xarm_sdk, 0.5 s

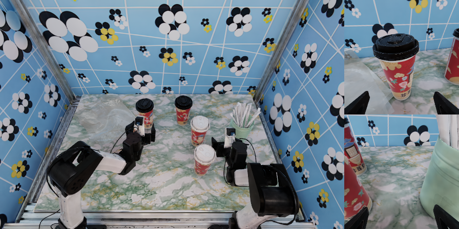R 388 -299 86, 94 9 -34, 8 -100 -4, 91. L 445 85 127, 98 -11 -14, -12 -99 -6, 91. Camera -119 -56 885, 64 0 -77, 0 -100 0
right.set_servo_cartesian([387.6, -299.3, 86.0, -173.1, -70.0, -2.0])
right.set_gripper_position(850)
left.set_servo_cartesian([445.4, 84.8, 126.8, -156.0, -81.0, -30.6])
left.set_gripper_position(850)

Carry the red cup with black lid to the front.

right.set_servo_cartesian([387.6, -299.3, 86.1, -173.1, -70.0, -2.0])
left.set_servo_cartesian([509.6, 83.6, 126.2, -159.6, -85.1, -23.4])
